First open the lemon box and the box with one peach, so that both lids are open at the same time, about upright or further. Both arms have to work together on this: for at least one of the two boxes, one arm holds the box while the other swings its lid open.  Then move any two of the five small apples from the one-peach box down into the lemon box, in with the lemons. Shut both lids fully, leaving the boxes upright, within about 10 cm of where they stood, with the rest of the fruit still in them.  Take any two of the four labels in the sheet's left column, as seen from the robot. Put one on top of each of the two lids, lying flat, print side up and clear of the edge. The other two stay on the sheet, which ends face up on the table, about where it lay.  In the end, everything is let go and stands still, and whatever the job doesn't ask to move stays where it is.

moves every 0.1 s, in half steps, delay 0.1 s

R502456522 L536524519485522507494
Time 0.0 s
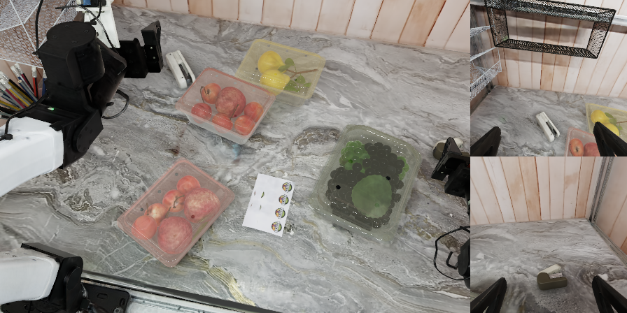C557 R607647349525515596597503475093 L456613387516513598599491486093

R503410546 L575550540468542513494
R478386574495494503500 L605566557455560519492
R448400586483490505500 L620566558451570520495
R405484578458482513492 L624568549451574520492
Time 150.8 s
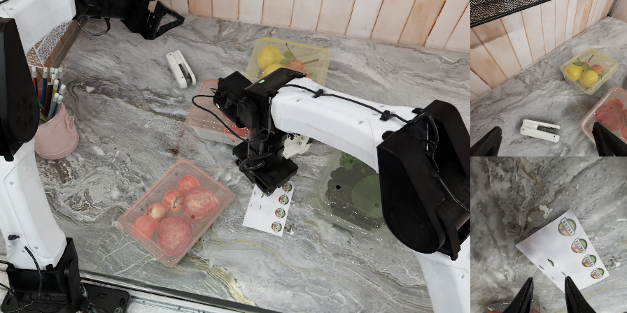C557 R514668341502600499565497424034 L467627417568551552560501420091

R496532503
R495528505
R496530503
R498534500
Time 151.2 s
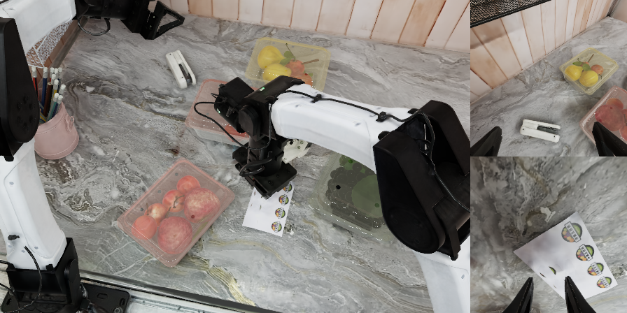C557 R514671341501600500565499424034 L467627417568551552560501420091

R502538498
R502532498
R502530498
R502526498
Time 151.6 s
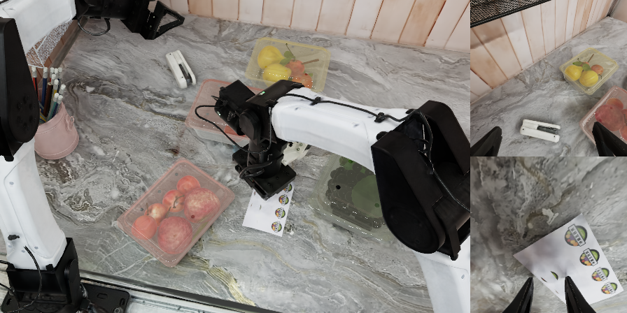C557 R513672342500600501565501424034 L467627417568551552560501420091

R502526498495498497500
R503526495495498495500
R503524495495498495500
R503524495495498495500
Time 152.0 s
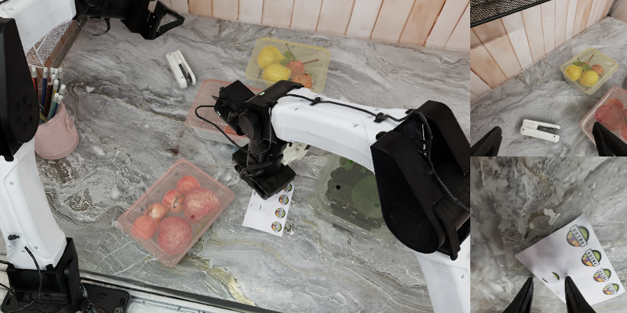C557 R513673342500600501565501424034 L467627417568551552560501420091

R502518498
R500510500
R500510498
R500510498
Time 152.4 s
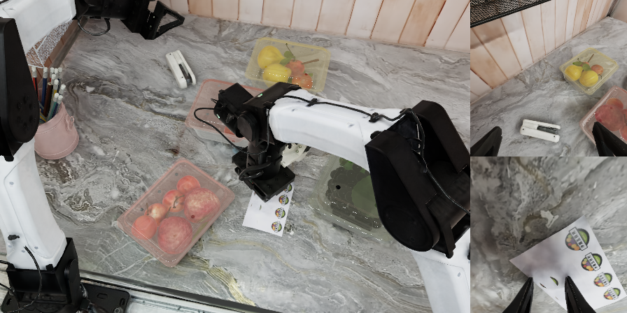C557 R514674341501600500565499424034 L467627417568551552560501420091

R502510500
R502508500
R500508500
R500508500
R502508500
R502508500
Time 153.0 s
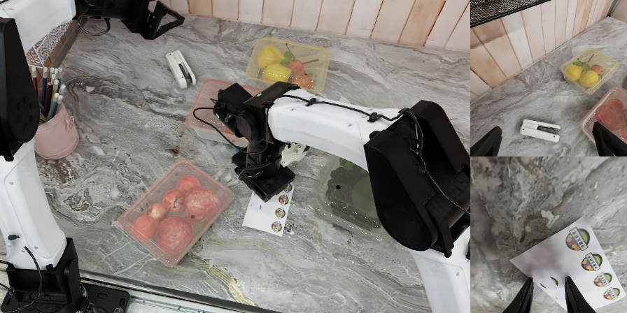C557 R514674341502600499565498424034 L467627417568551552560501420091

R500508500
R500508500500500500495
R502508500500500500495
R500508500500500500495
R500508500500502500495
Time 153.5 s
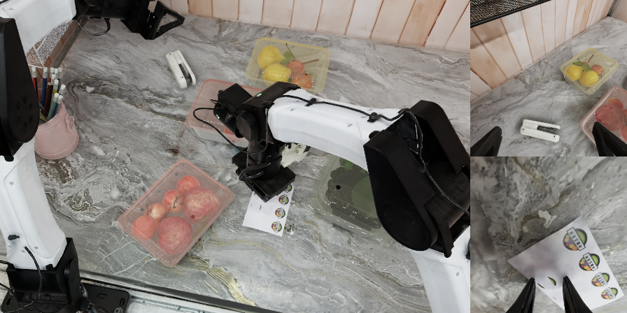C557 R514674341502600499565497424029 L467627417568551552560501420091

R498508502500502502495
R498508502502502502495
R497508505502502502495
R497508505502500502495
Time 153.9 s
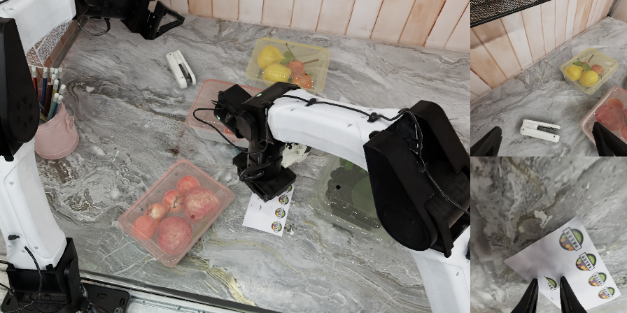C557 R514674340503600498565496424023 L467627417568551552560501420092

R495508507503502504495
R493508507503502504495
R493508507505502503495
R493508507505502503495
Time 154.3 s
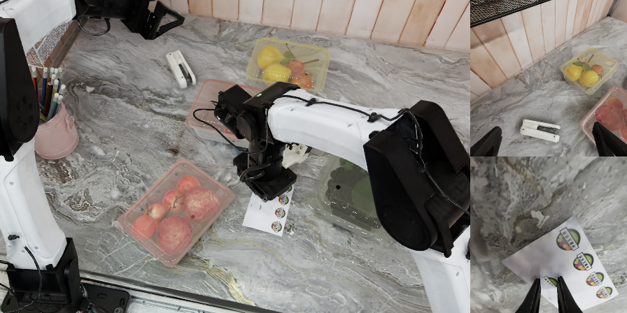C557 R515674340504600497565495424018 L467627417568551552560501420092

R493508507505502503495
R493508507505502503509
R493508507
R493508507
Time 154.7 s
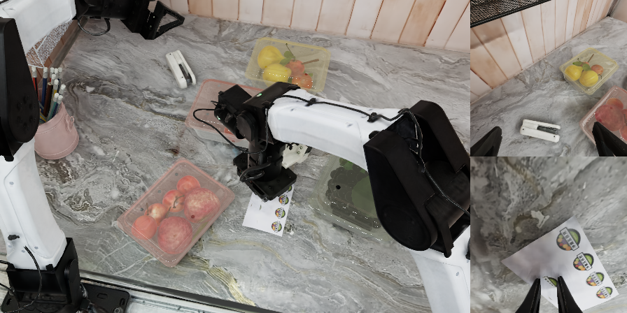C557 R515674340504600497565495424018 L467627417568551552560501420092

R493508507
R493508507
R493508507
R493508507
R493508507
R493508507
R493508507
R493506507
R493508507
R493508507
R493496507
R495484505
R497472505
R497460505
R495422507505502505500
R493386507505502505500
R495354507505502503500
R500338500
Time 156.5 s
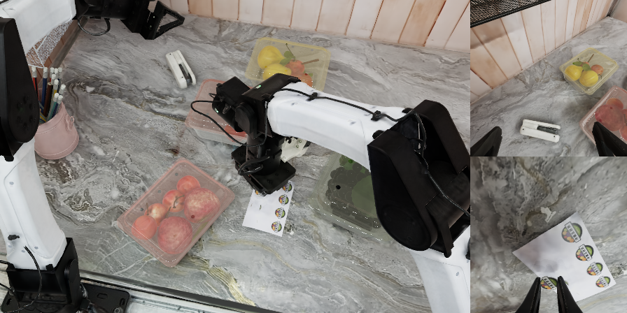C557 R513669342503600498565497424018 L467627417568551552560501420092

R508338498500500500500
R514346499500498498500
R515384515512478500500
R518428529524458499500
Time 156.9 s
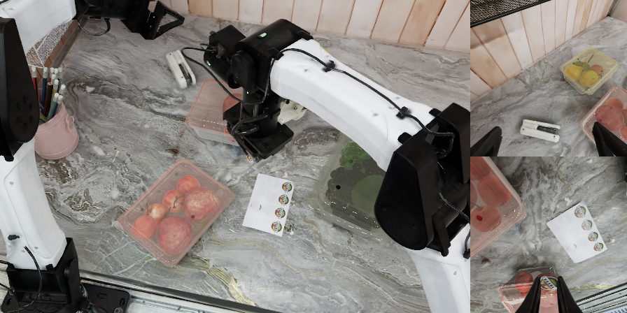C557 R509646347497600505567505426018 L467627417568551552560501420092

R516464552535442499500
R504460581549434509500
R491442608561430518500
R488428623570428525500
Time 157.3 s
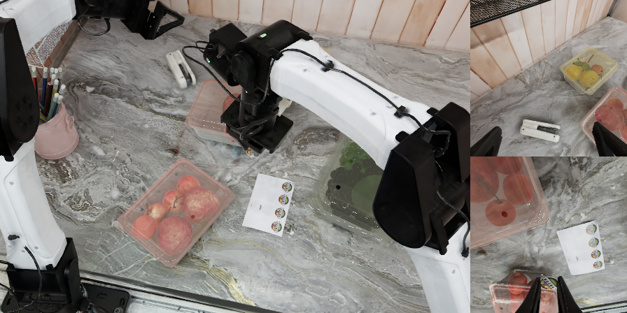C557 R509650352497599511585509448018 L467627417568551552560501420092

R480426626566438526500
R476432623560446523500
R470442616545464520500
R470464606531478514500
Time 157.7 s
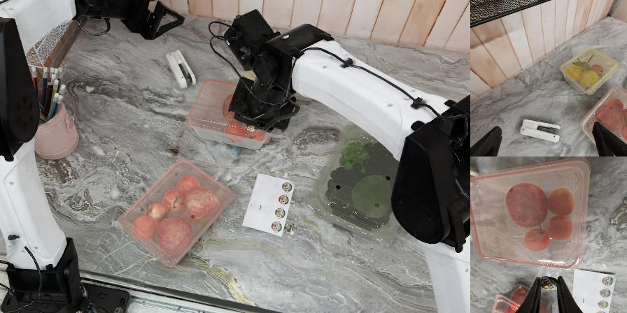C557 R509650367483594530594524478018 L467627417568551552560501420092

R476472576519488513500
R488470541512494510500
R497456517510498508500
R497442515510500510500
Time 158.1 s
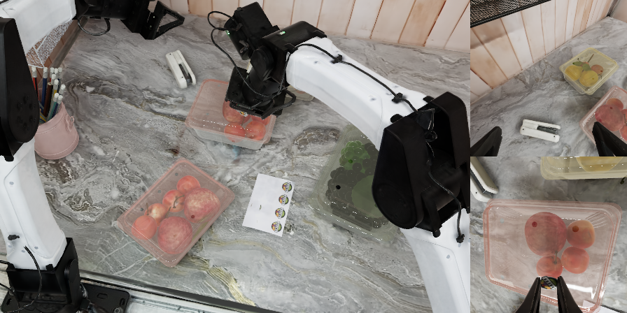C557 R506654376479592534595527486018 L467627417568551552560501420092

R497442515510500510500
R497444515510500510500
R500452512510502508500
R504462507507502507500
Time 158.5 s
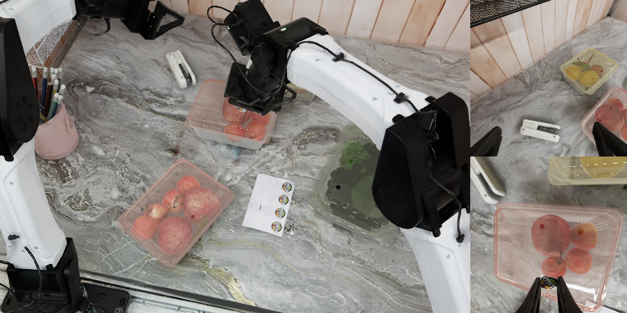C557 R505651377477591535595529487018 L467627417568551552560501420092

R503464504507502505500
R500466502505500505500
R498476502505500503500
R498490500
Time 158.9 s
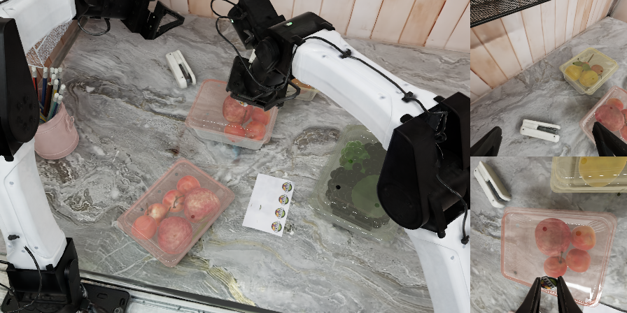C557 R506647378476590537594531487018 L467627417568551552560501420092

hold
hold
hold
R498514500
R498526500
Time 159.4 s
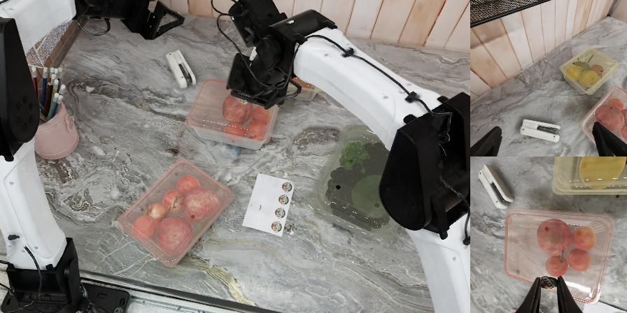C557 R506646378476589538594531487018 L467627417568551552560501420092

R500538500
R501546496
R502536498
R500524500
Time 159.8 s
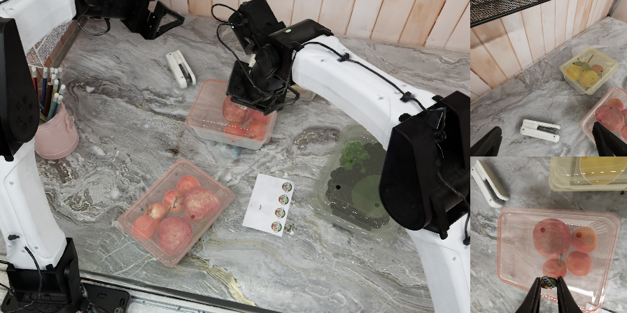C557 R505651378476589538594531487018 L467627417568551552560501420092

R500518500
R500518498
R501516496
R501512496
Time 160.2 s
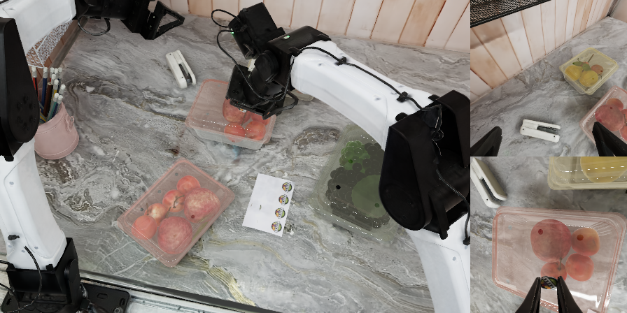C557 R505653378475589538594531488018 L467627417568551552560501420092

R503510495
R503510495
R505510493
R503508495
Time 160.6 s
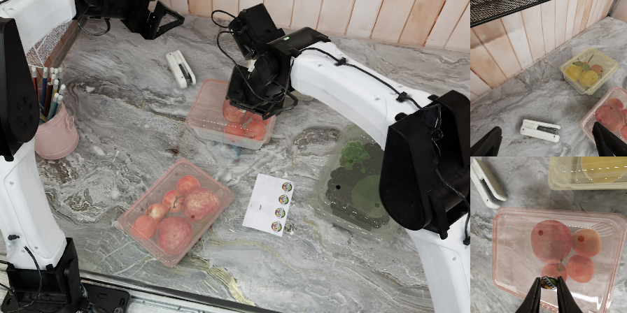C557 R505654378475589539594532488018 L467627417568551552560501420092

R503506495
hold
hold
hold
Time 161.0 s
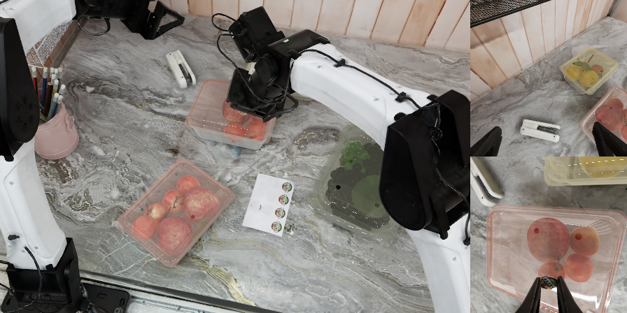C557 R505655378476589538594531487018 L467627417568551552560501420092

hold
R500498500500500500514
R500498500500500500514
R500500500500500500508
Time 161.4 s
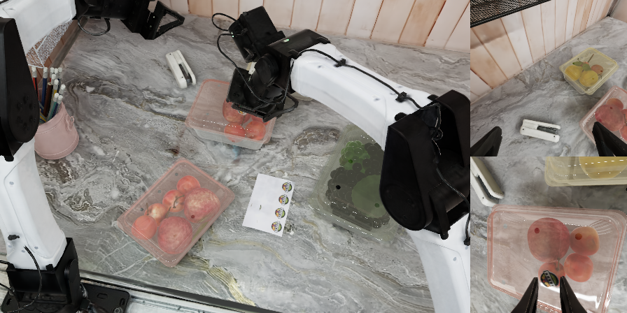C557 R505654378475589538594531488028 L467627417568551552560501420092

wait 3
R502490500
R502476498
R510456478
R515436460
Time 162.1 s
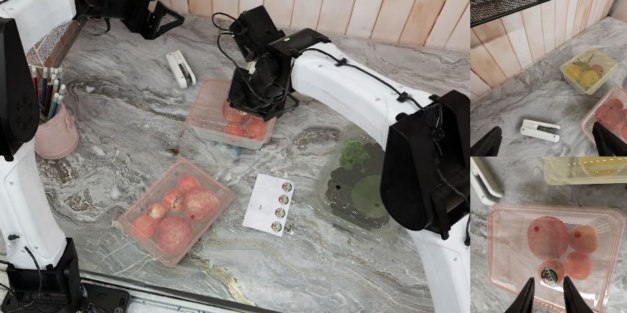C557 R506654377476590537594531487032 L467627417568551552560501420092

R524444436491518496500
R531462420477538488500
R535498411463560479500
R539528400450572473500
